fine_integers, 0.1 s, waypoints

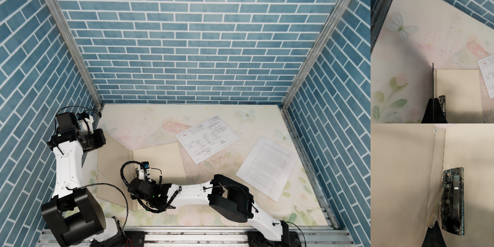R 220 260 38, 56 55 -61, 32 -83 -45, 0. L 342 391 204, 61 -15 -78, 21 -91 35, 3. Camera -130 55 896, 63 -1 -78, 0 -100 1
22016,26030,3841,-23990,-1970,-9037,0,34240,39137,20378,26953,4588,8794,254

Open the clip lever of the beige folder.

24175,26485,5585,-24236,-2316,-8690,0,34238,39338,20377,26969,4627,8801,0
